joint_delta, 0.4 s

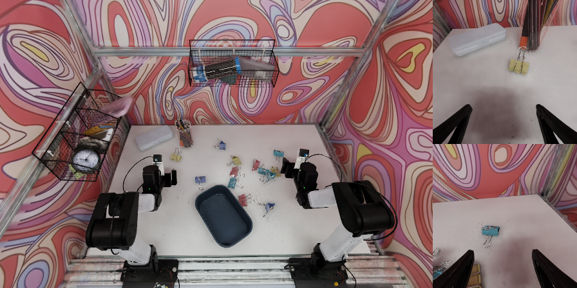R joints 5 98 27 51 10 5, 420 -299 92, 94 -10 -33, -12 -99 -2, 81. L joints 1 91 26 34 -1 3, 391 308 62, 86 2 -52, 0 -100 -3, 90. Camera -124 63 884, 64 0 -77, -1 -100 0

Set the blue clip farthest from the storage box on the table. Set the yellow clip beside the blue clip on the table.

R575528610366480484477 L503600794109570596486
